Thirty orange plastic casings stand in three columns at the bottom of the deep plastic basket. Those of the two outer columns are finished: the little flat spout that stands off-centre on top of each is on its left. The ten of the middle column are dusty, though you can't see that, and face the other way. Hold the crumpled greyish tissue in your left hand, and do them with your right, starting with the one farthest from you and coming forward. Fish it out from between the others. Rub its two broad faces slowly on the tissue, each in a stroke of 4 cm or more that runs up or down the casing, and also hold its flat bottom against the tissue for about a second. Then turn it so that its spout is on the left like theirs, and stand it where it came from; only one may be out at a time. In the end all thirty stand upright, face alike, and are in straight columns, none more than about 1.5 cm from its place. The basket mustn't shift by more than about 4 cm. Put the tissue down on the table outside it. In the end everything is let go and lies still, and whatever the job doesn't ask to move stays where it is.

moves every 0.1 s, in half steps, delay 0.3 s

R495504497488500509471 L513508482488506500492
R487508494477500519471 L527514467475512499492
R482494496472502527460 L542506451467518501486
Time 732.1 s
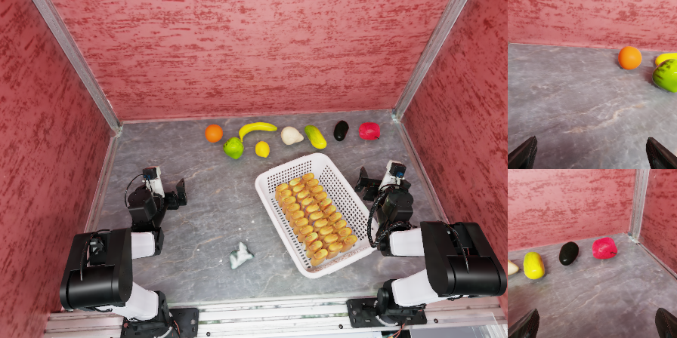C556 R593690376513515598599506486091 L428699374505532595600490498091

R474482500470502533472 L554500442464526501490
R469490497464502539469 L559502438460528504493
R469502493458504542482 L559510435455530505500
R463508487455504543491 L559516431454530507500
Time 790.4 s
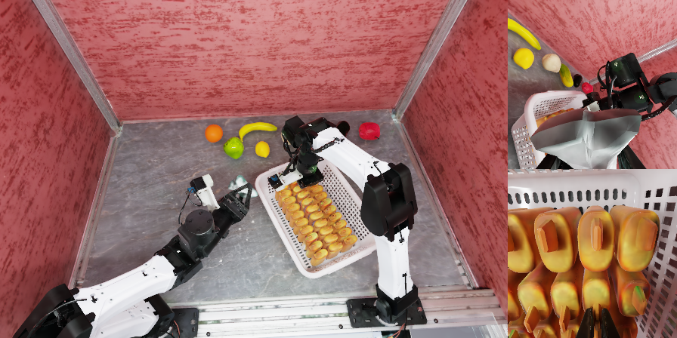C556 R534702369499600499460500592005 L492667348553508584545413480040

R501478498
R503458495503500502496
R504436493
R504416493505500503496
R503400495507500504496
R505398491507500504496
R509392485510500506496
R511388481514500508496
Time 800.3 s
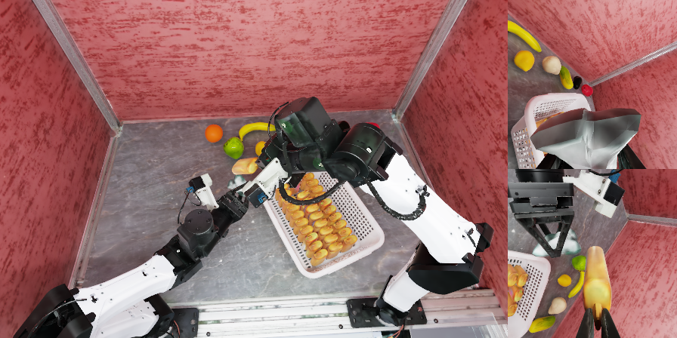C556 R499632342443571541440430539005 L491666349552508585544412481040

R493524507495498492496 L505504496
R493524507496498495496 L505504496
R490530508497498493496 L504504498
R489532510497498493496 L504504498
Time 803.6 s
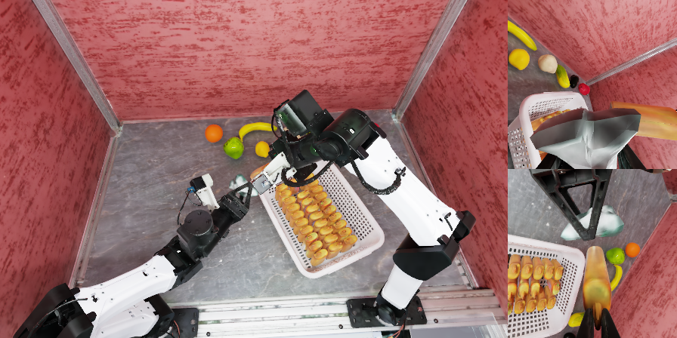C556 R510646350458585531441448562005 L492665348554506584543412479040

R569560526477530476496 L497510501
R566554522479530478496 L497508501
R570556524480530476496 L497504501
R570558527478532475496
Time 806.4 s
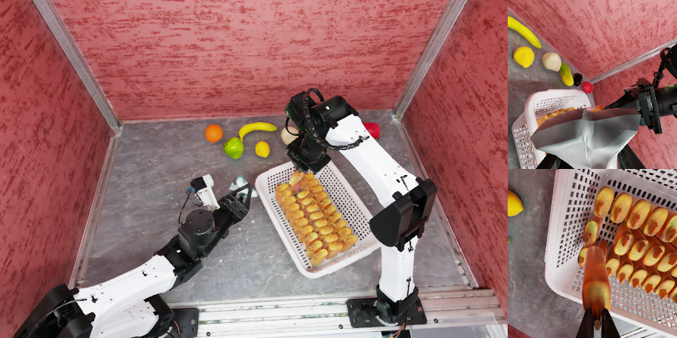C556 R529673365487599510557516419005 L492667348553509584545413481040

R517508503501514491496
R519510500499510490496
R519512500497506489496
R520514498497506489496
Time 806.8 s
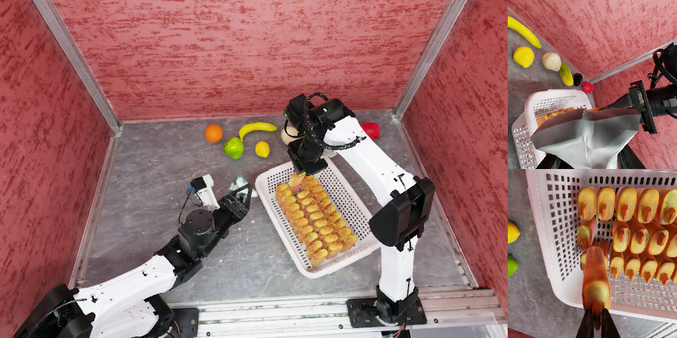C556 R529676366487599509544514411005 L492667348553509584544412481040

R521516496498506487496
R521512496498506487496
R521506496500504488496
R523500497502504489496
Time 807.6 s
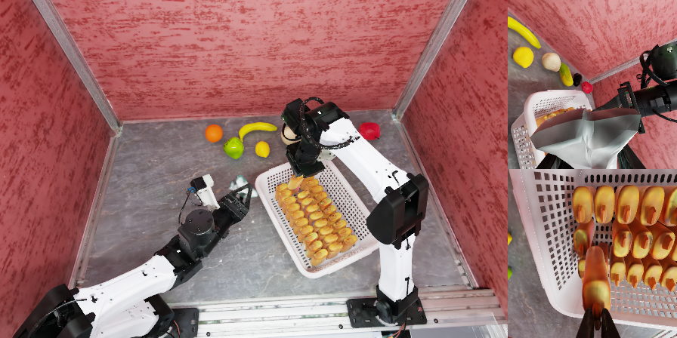C556 R528681366489599507543511411005 L492667348553509584544412481040

R520492498504504490496
R518492497502504492496
R514492497501502494496
R509492496
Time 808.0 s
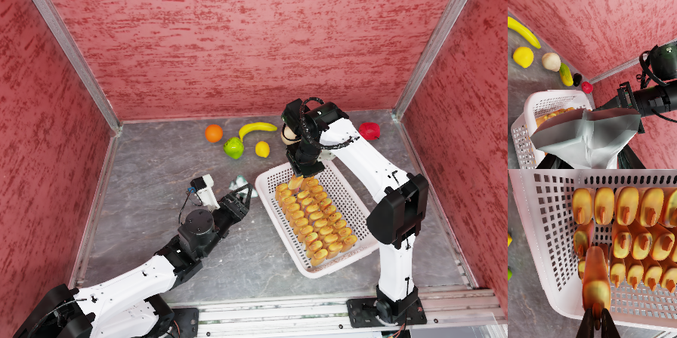C556 R529681366490599507543511410005 L492667348553509584544412481040

R505492496
R501492498
R500492500
R499492502
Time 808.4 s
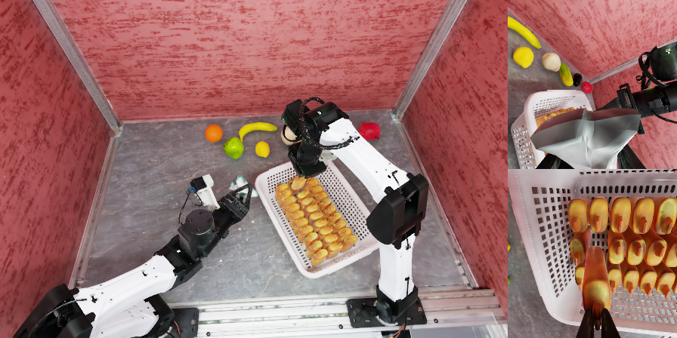C556 R531681366494600507542509410005 L492667348553509584544412481040

R497492501
R497492501
R497492501
R497492501
R497494501
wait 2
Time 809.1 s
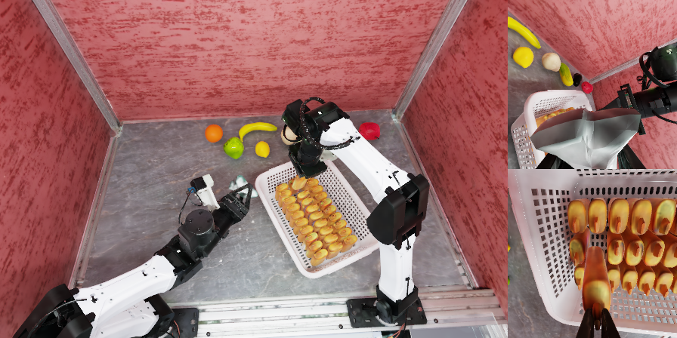C556 R531681366494600508542510410005 L492667348553509584544412481040

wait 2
R503512502497502498496
R506522506495502497496
R505536508491502495496
R502552508486502492496
R501568510485502491496
R498582511483502490496
R498586511486500489496
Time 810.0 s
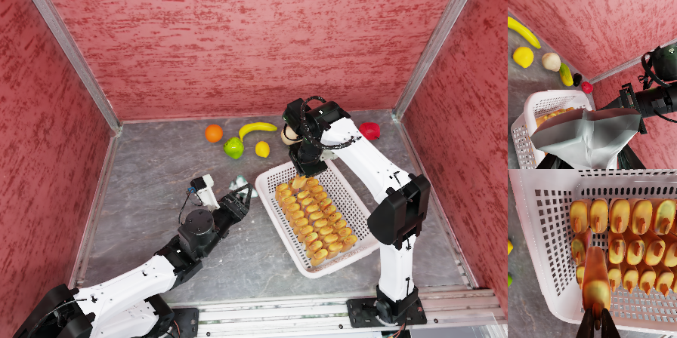C556 R531680366494599508542510410005 L492667348553509584544412481040

R498586508489500491496
R499578506492500490496
R500572504492500490496
R499568506494500491496
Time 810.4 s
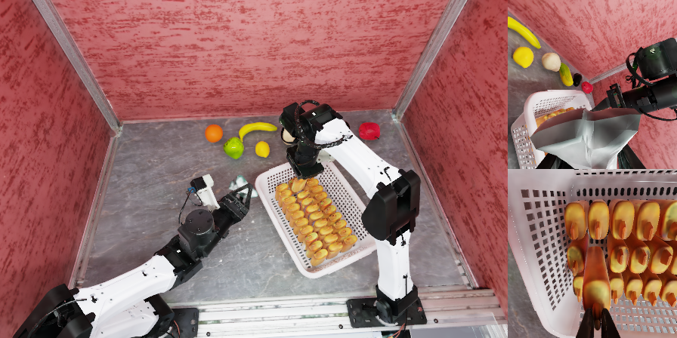C556 R531688367496600503542504409005 L492667348553509584544412481040

R502568504494500491496
R503566502492500490496
R503562502492500490496
R503560499494500491496
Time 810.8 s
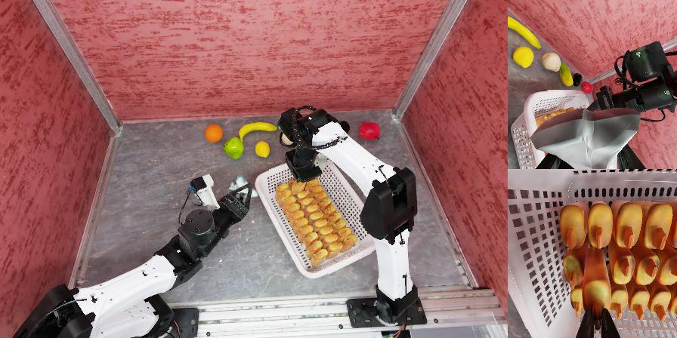C556 R531692368497600503542503409005 L492667348553509584544412481040

R505560496492500490496
R504554498493500493496
R501542503494500494496
R502540501494500494496
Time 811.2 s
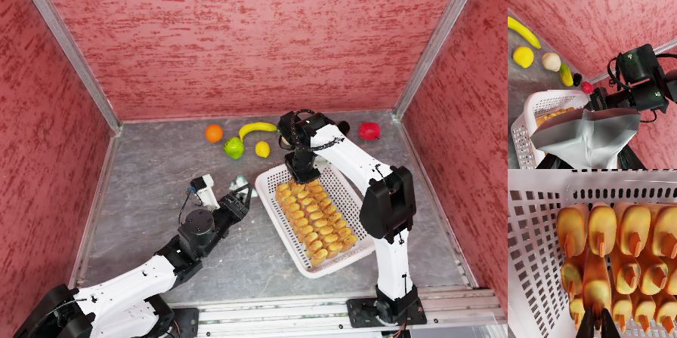C556 R531696368499600502542502409005 L492667348553509584544412481040

R502540497493500493496
R502540497493500493496
R504540498493500493496
R504540498493500493496
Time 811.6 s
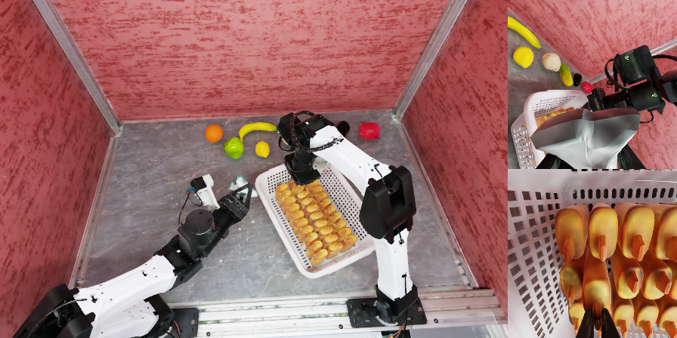C556 R530696368498600503542503409005 L492667348553509584544412481040

R504536498493500493496
R502526497494500494496
R501510498
hold
hold
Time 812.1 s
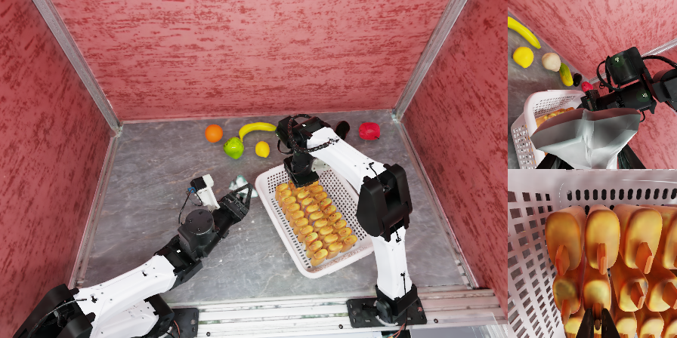C556 R531701368501600499542499409005 L492667348553509584544412481040

R501500498501500498515
R501500498501500498515
R501500498500500500511
hold
hold
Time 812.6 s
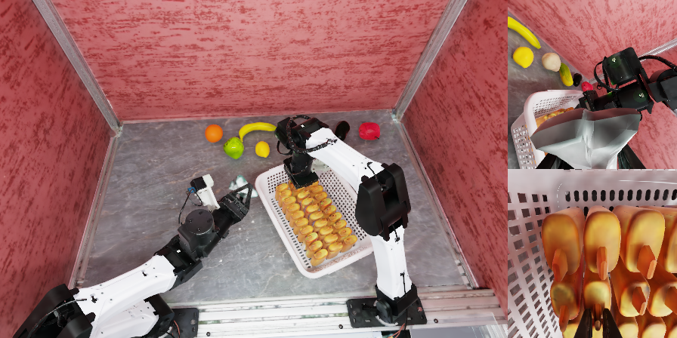C556 R531702368502600499542498409018 L492667348553509584544412481040

hold
R499476497502500504500
R500456496
R509436494509502505500
R516418489514502508500
R531434479514504508500
R544456471510504506500
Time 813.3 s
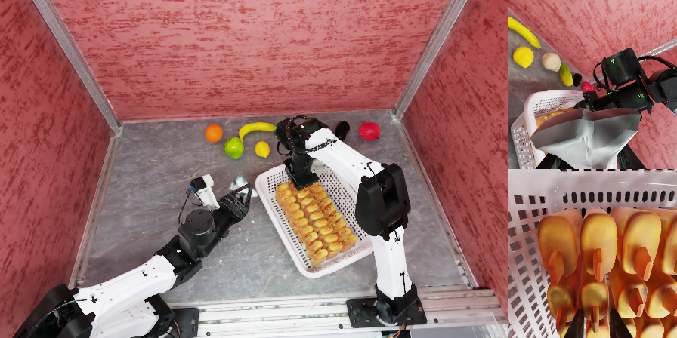C556 R531701368502600499542498409018 L492667348553509584544412481040

R537480478507504504500
R521504496503504502500
R508514510
R504516509502500501500
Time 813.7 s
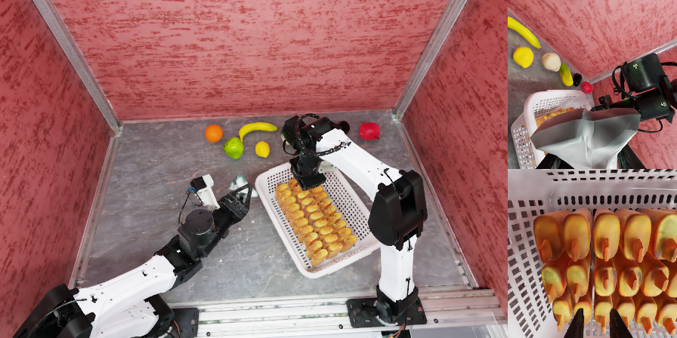C556 R536694362500600502541502409018 L492667348553509584544412481040

R505516508
R504510509500500500500
R506516506
R506518506
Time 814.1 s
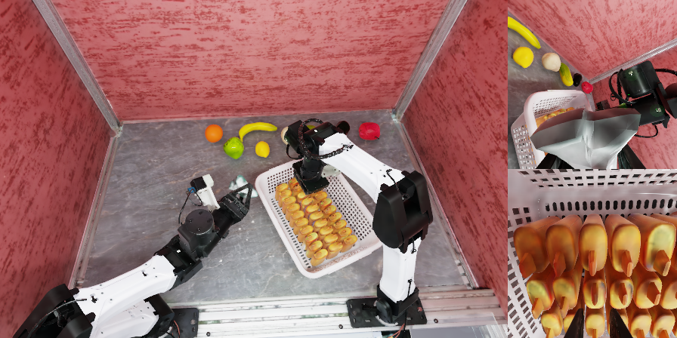C556 R536697362500600502541502409018 L492667348553509584544412481040

R507522504
R507522504498500499500
R506516506
R505508508
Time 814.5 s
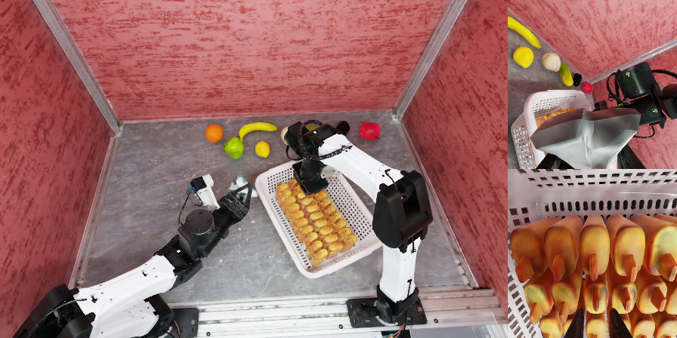C556 R537699362501600502541501409018 L492667348553509584544412481040

R506506506
R506506506
R507506504
R507504504
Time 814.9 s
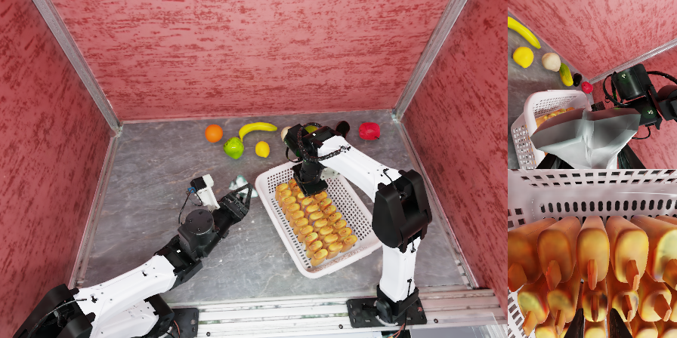C556 R537701362501600501541501409018 L492667348553509584544412481040

R505504503
R503504502
hold
hold
hold
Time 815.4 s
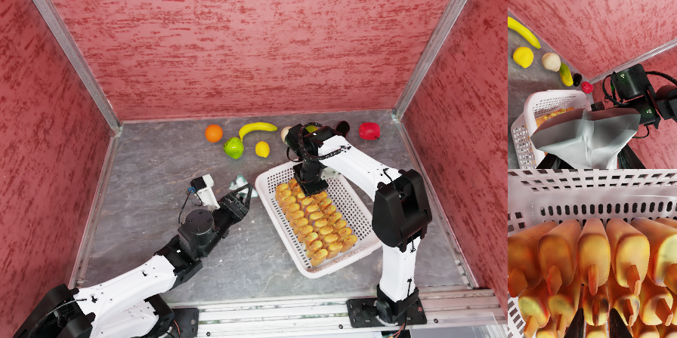C556 R537701363501600501540501408018 L492667348553508584544412481040

hold
R500500500500500500481
R500500500500500500481
R500500500500500500495
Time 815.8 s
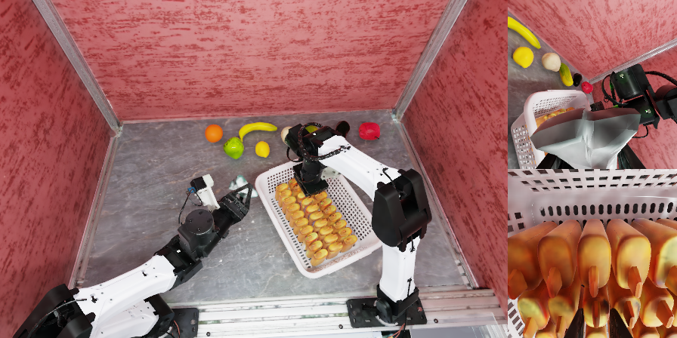C556 R537701363501600501541501409018 L492667348553508584544412481040

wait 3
R501478498
R502458497503500502496
R503436495
R503416495
R504402493505500503496
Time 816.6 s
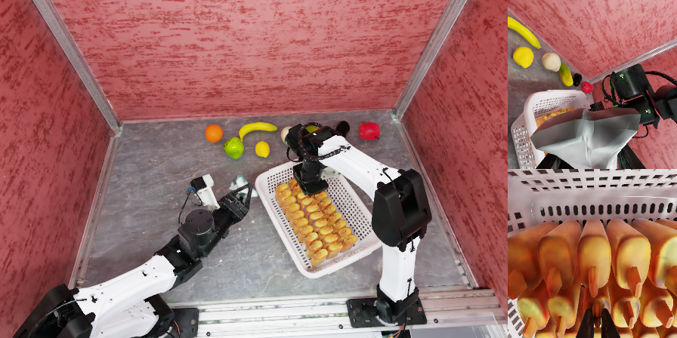C556 R537701362501600501541500409005 L492667348553508584544412481040

R507398488505500503496
R509392482507500504496
R509384482509500505496
R506368478522498514496
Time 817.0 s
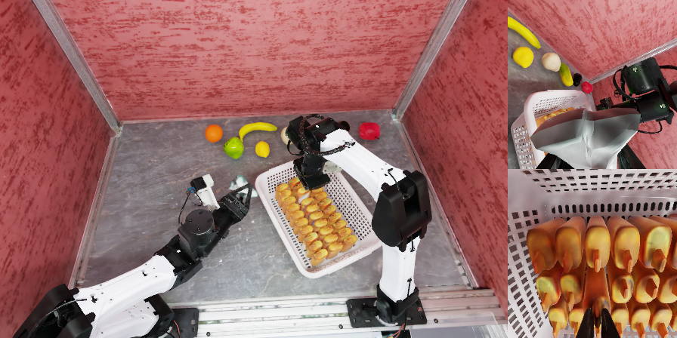C556 R537692363500600502540502409005 L492667348553508584544412481040

R504356474534496521496
R486376466538488526496
R463400465542480528496
R441444466538470526496
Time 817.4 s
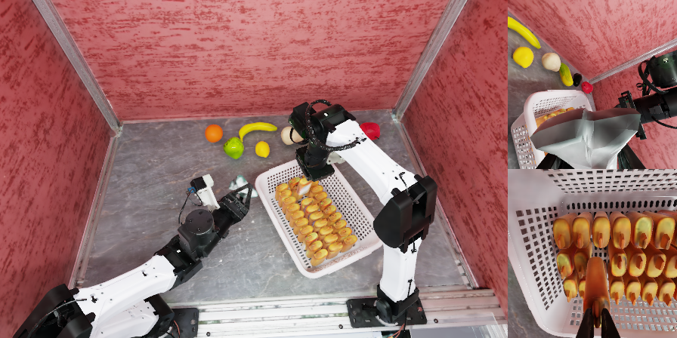C556 R537677363496599510540511409005 L492667348553508584544412481040

R418472473537464527496
R411480481539462528496
R406472485541462532496
R401466477540460534496
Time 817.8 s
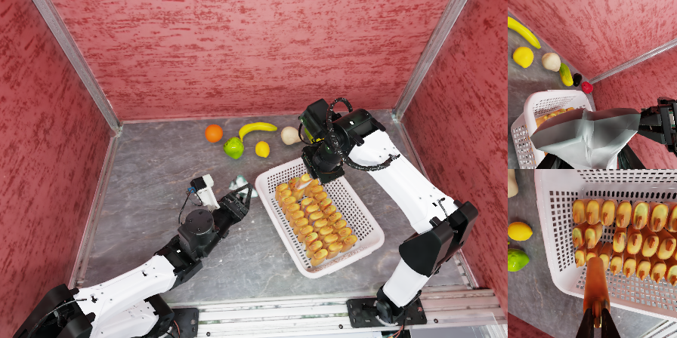C556 R533668355485596524548528417005 L492667348553508584544412481040

R398464471538456533496
R407470464530460528496
R420474463521464522496
R434476466515470518496
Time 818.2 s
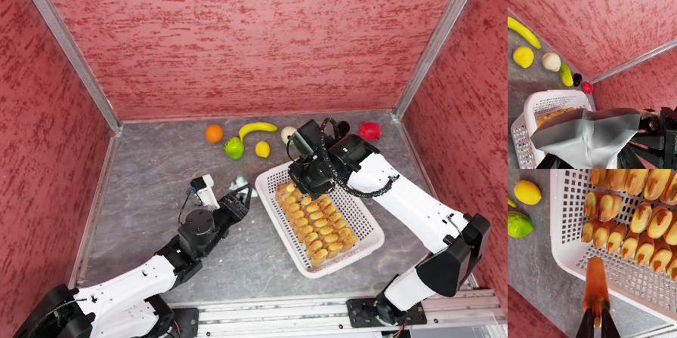C556 R522671350471590531560543432005 L492667348553508584544412481040

R446476469511476516496
R457474474511480513496
R461468479509486512496
R464462483508488514496
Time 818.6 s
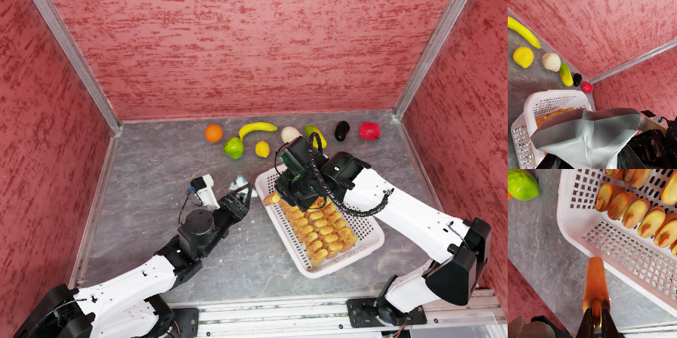C556 R513673344464588531568547444005 L492667348553508584544412481040

R463458487508490514496
R464456490508492514496
R463454491506492513496
R463456491506494513496
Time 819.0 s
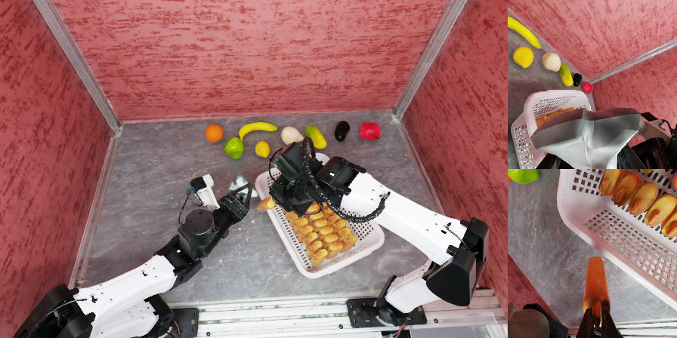C556 R511673341462588529570548447005 L492667348553508584544412481040

R467462492505494510496
R475470492504496509496
R480470495504498509496
R483472497504498509496
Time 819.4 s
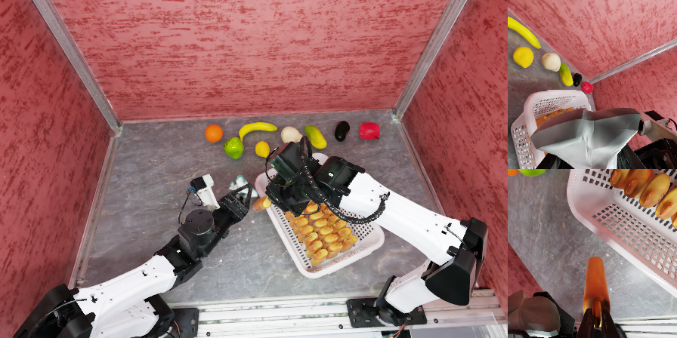C556 R508670341460587529571550450005 L492667348553508584544412481040

R482470496504498509496
R480470497504498509496
R480470497505498510496
R484474500504500509496
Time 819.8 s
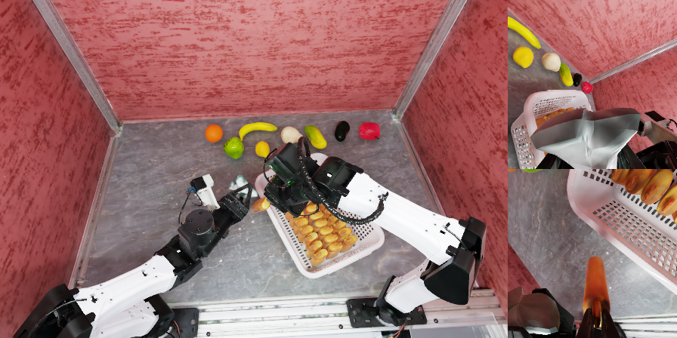C556 R508671340460587529571549450005 L492667348553508584544412481040

R491484499503500507496
R494486501501500506496
R494490501
R496490500
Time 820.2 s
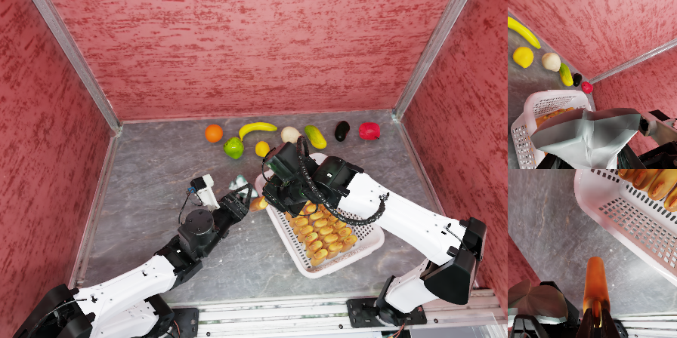C556 R506668340458586529571551451005 L492667348553508584544412481040

R496494500
R498496499
hold
hold
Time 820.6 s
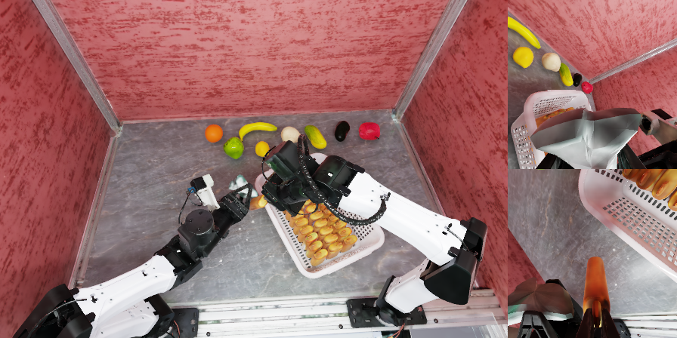C556 R505667340457585530570552452005 L492667348553508584544412481040

hold
hold
R493490507504504498496
R484482514505506496496
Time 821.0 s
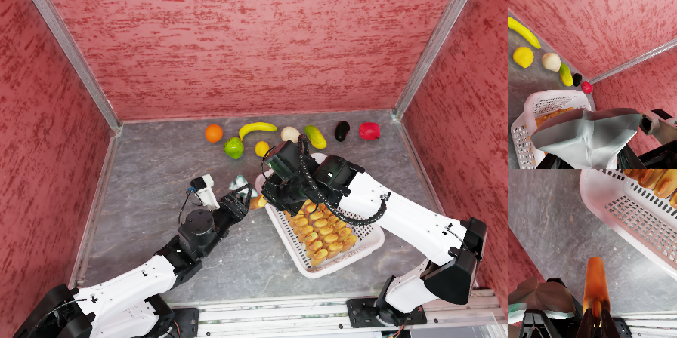C556 R505667340457585530570552452005 L492667348553508584544412481040

R476476520507506493496
R473486525505506489496
R480488518505506491496 L503508499
R489482510507504497496 L507510497
R497476505506502501496 L510510495498506503490
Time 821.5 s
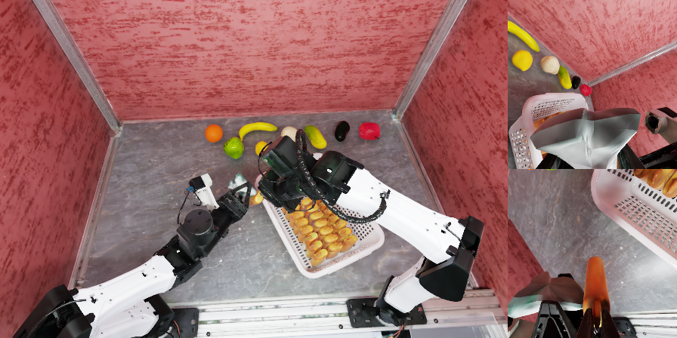C556 R502663341459585532570552452005 L491665349551507586544412481040

R500470504505502503496 L509512494498504503490
R501466503505502503496 L506514494
R502466501507502504496 L505518496495502504490
R502464501506500506496 L501520498494502506490
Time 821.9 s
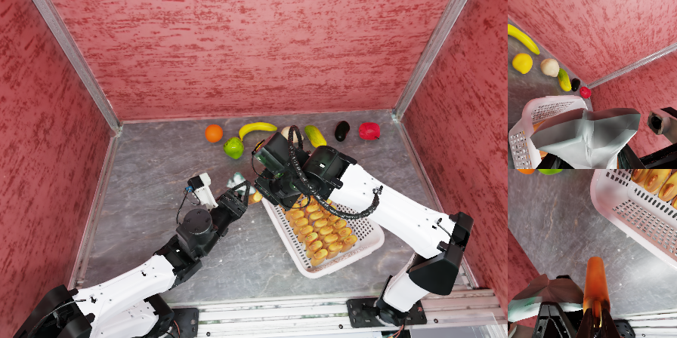C556 R503661341462587532572549451005 L491664349552505586543412480040

R503462502507500507496 L501520498494500506490
R504456500507500507496 L500518500495500504490
R504452500509502508496 L500514500
R504448500509502508496 L497512501
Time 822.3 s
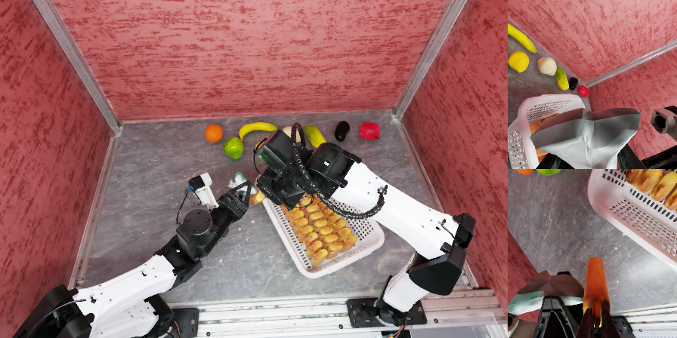C556 R504659340463588531572548450005 L492664348553506585543412479040

R504448500508502510496 L497510501
R506448501510500511496 L497508501
R506450501510500511496 L497508501
R515452495510500511496 L497506501
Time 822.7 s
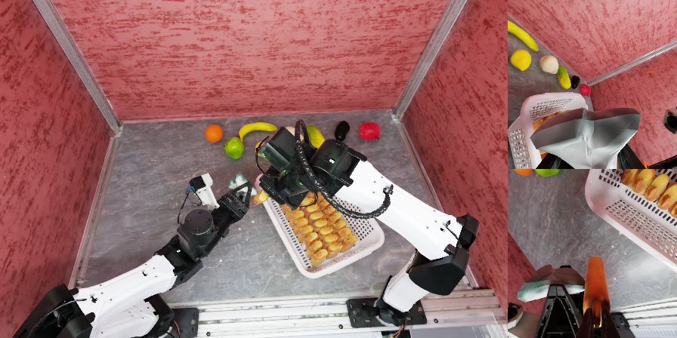C556 R506656338464588530573547450005 L492665348553507585543412480040

R521454489510502511496
R519432493516502517496
R512414496518502520496
R468402522522502525496 L497496501
